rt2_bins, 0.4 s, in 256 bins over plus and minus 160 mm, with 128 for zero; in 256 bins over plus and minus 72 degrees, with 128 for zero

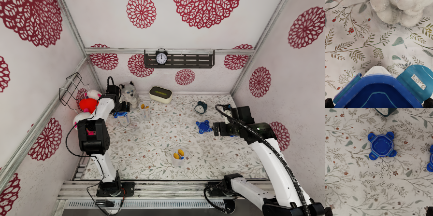R 248 -268 261, 57 5 -82, 9 -100 0, 92. L 461 337 147, 43 5 -90, 13 -99 0, 92. Camera -130 53 879, 64 0 -77, 0 -100 0

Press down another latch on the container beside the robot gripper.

0 128 128 128 128 128 128 0 125 128 135 128 131 128 0
